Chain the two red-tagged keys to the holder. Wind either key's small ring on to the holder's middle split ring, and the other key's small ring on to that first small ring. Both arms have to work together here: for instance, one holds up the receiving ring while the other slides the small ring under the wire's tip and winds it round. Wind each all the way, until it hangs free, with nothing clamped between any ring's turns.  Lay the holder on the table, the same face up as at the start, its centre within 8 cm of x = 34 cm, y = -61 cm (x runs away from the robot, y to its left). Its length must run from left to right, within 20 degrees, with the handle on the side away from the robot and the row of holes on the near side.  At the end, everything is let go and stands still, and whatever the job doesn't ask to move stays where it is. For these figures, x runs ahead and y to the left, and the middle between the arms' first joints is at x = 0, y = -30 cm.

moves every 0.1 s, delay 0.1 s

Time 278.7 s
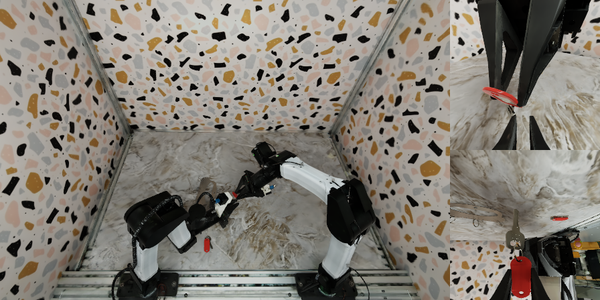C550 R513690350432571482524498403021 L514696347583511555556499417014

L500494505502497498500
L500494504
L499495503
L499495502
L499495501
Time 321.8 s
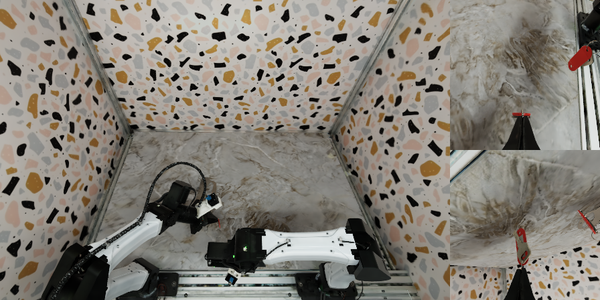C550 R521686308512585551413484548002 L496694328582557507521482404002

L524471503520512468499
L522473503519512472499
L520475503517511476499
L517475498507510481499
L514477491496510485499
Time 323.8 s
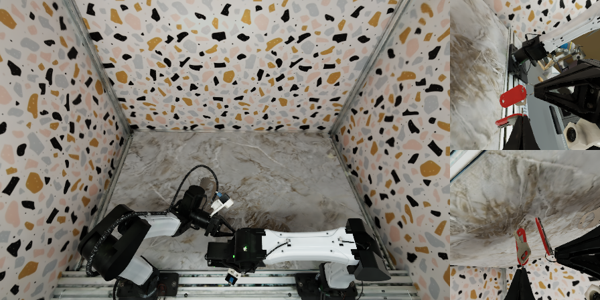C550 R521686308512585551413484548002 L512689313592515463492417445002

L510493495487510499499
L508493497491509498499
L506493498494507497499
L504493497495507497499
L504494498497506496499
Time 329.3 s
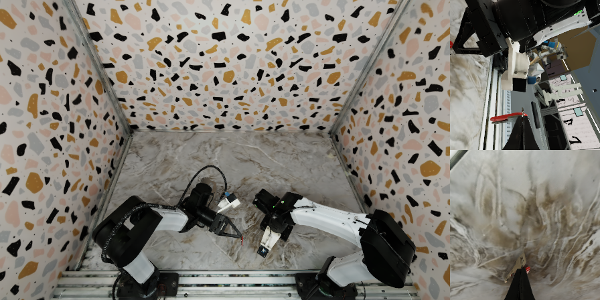C550 R547712320500600502418499557001 L515687311587509452488409461002

R502505495
hold
R498498501
R499498501
R499498502
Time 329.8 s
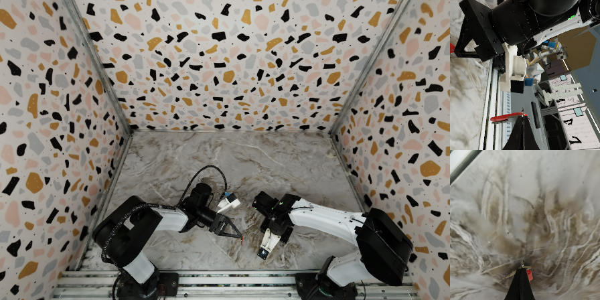C550 R548714318502600499418502557001 L515687311587509452488409461002

R499498502
R499498502
R499498501
R499498501
R499498501
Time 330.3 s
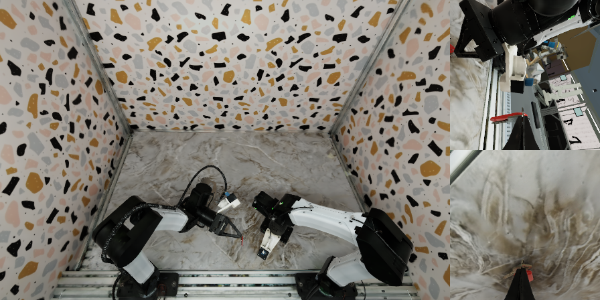C550 R548714318502600499418502557001 L515687311587509452488409461002

R499498501
R499498501
R499498501
R499498501
R499498501
R499498501
R499498501
hold
R500500500
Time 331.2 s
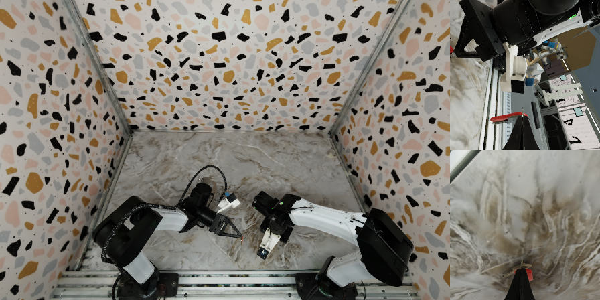C550 R547714319501600500418501557001 L515687311587509452488409461002

R501502500
R501503500
R501504500
R500505499
R500505499
R501506499
R501507499
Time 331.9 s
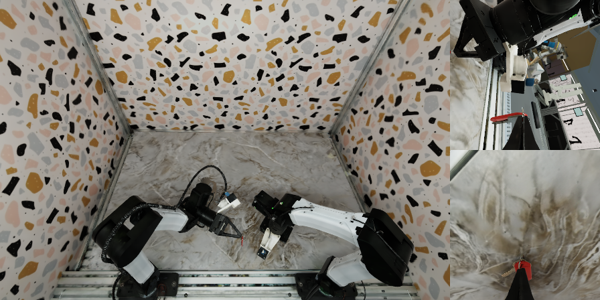C550 R547714319500600500418500557000 L515687311587509452488409461002

R502508499
R502509498
R503510498
R504511497
R504511496
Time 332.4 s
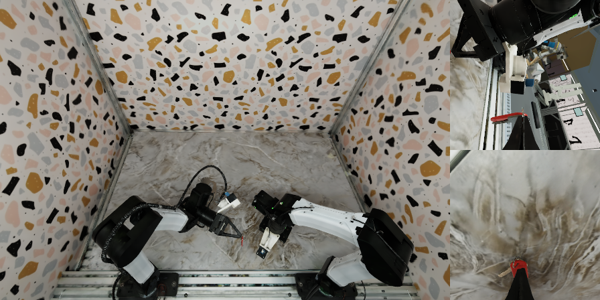C550 R546714320499600502418498557000 L515687311587509452488409461002

R505510495
R505510496498500498500
R505510496498500498500
R505510495498500498500
R504508496498500498500
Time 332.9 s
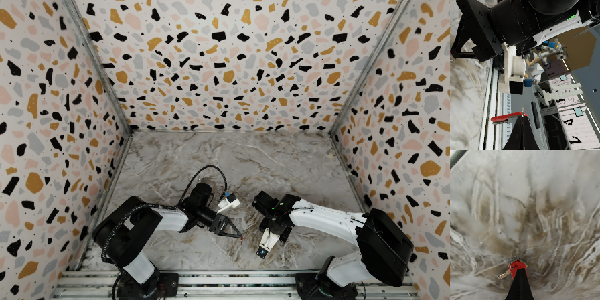C550 R547715319499600501418499557000 L515687311587509452488409461002

R502505498
R501502500
hold
hold
hold
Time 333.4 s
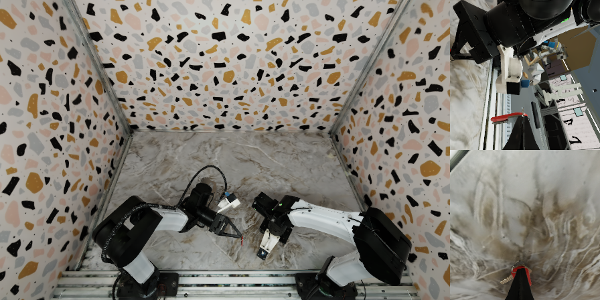C550 R547716319500600500418500557000 L515687311587509452488409461002

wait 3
R501498499505501506514
R502496498510503512510
R502493498515504518506
R496489503518505522500
R492490507519506524500
R492493508519506524500
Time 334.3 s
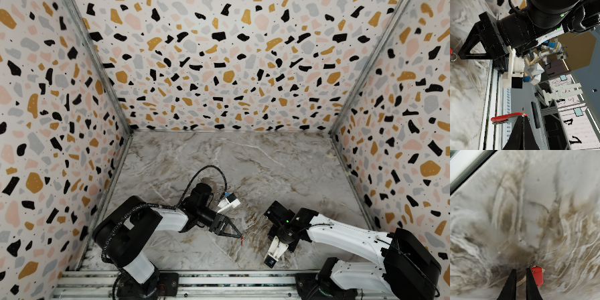C550 R551716315487598512421482558011 L515687311587509452488409461002

R492494509519507525500
R491493510520507526500
R489491512517506524500
R488490513515505521500
R487488514511504515500
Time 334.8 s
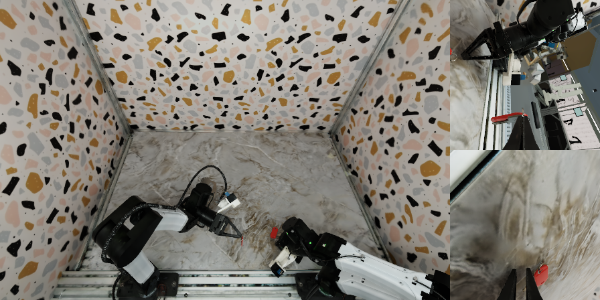C550 R552718314462586534433450555011 L515687311587509452488409461002

R488488513508503511500
R489487512506503508500
R490487512505502507500
R491488510505502507500
R491488510505502506500
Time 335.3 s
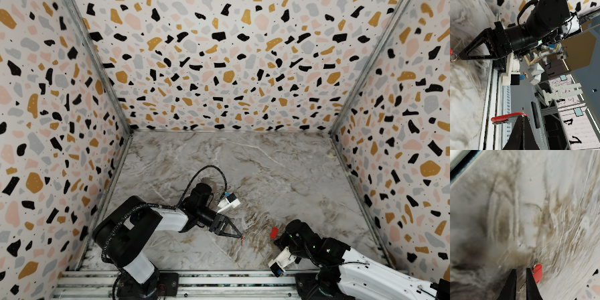C550 R551718315459584537436445554011 L515687311587509452488409461002

R492490508504502505500
R495493506502501503500
R497495504
R498497502
R499497502
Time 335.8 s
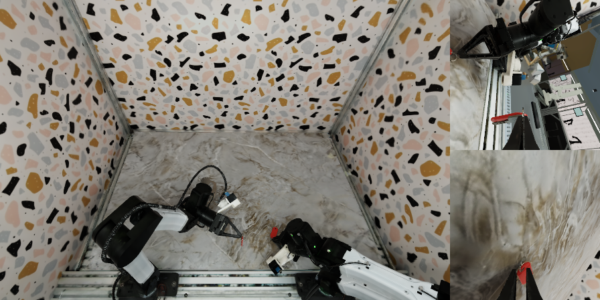C550 R550716316456581540439441553011 L515687311587509452488409461002

R499498501
R500498501
R499498501
R499498501
R499498501
R499498501
hold
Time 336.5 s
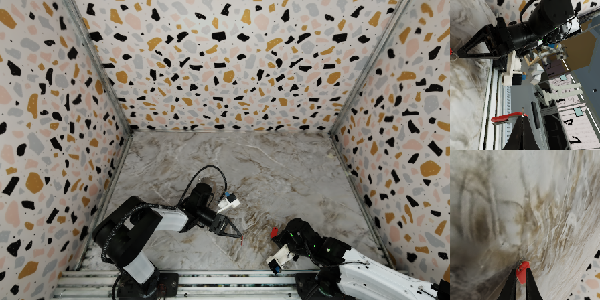C550 R549716317456580540440441553011 L515687311587509452488409461002

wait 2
R499502500
R498505501
R497506502
R497506502
R498506501
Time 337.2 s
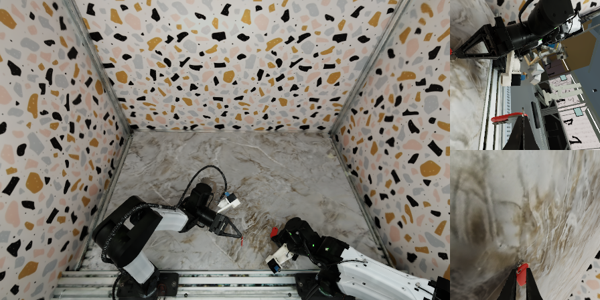C550 R549716317456581540439441553011 L515687311587509452488409461002

R499505500
R500506499
R501507498
R502507497
R503507497
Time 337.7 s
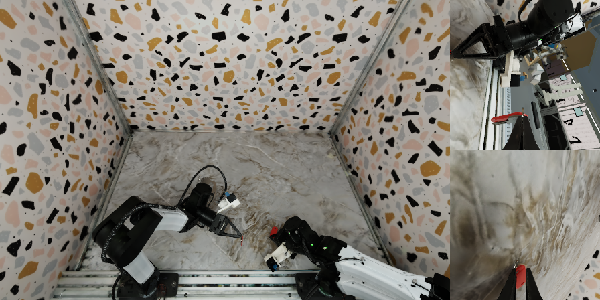C550 R548716319455580541440440553011 L515687311587509452488409461002

R503507497
R503507496
R503506497
R502504498
hold
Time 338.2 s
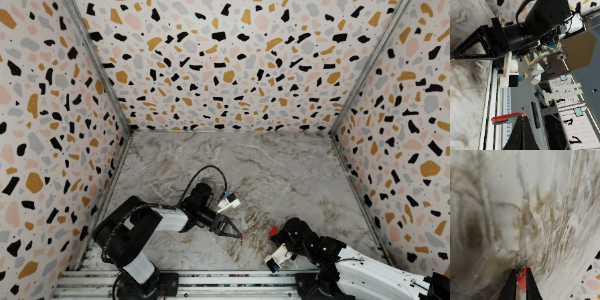C550 R548718318456580540440441553011 L515687311587509452488409461002

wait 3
R499500501
R498500502
R497500503
R497500503
R497498503
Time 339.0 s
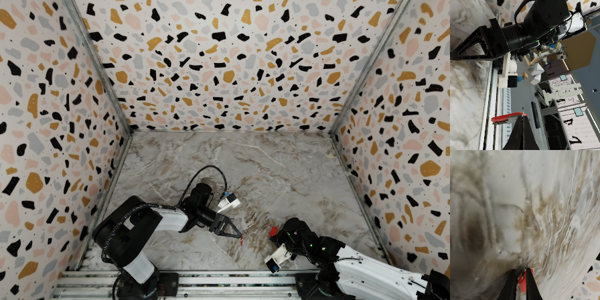C550 R548719318457581539439441553011 L515687311587509452488409461002

R497496503
R497496503
R497495503
R497495503
R497494503
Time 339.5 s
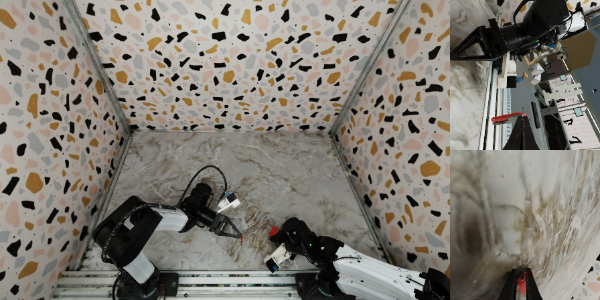C550 R548719318456581539439441553011 L515687311587509452488409461002

R497494503
R497494503
R497494503
R497494503
R497494503
R498496502
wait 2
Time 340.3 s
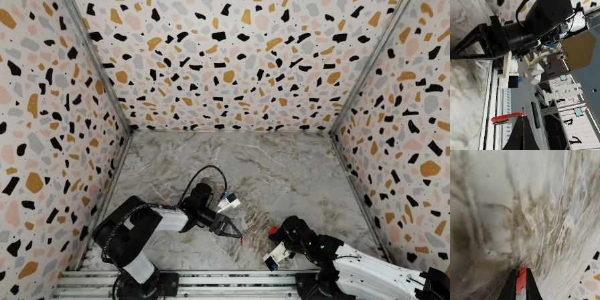C550 R547717319455580540440440553011 L515687311587509452488409461002

hold
hold
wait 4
R499500501
hold
hold
